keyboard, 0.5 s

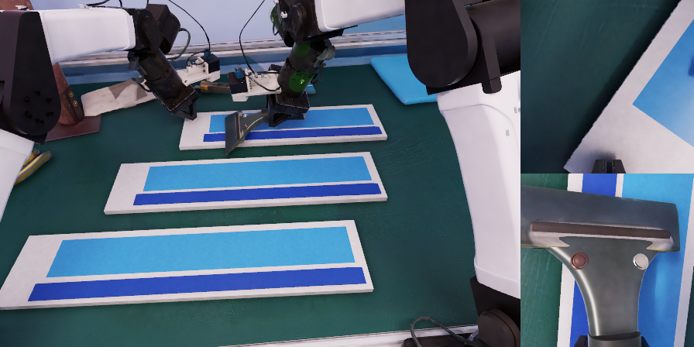R 11 408 568, -37 91 19, -11 -25 96, 29. L -172 438 626, 26 92 28, 60 8 -80, 6. Camera 462, -2 71 70, 100 3 0

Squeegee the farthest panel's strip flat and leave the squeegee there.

R> a48 f2 s1 q1 x6 L> x1
